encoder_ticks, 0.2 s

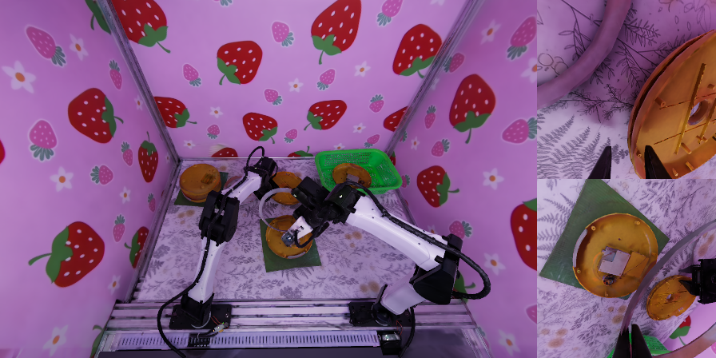R joints 52 91 91 -71 2 -82, 233 -38 213, 25 23 -94, 70 62 34, 3. L joints -25 134 111 -47 6 -62, 475 61 39, 26 -25 -93, 53 -77 35, 27. Camera -118 77 874, 64 -1 -77, -1 -100 0
2636,3087,3088,1242,2075,1120,3,1763,3571,3310,1514,2121,1344,27

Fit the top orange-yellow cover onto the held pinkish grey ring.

2636,3087,3088,1242,2075,1120,1,1761,3575,3311,1527,2114,1342,28
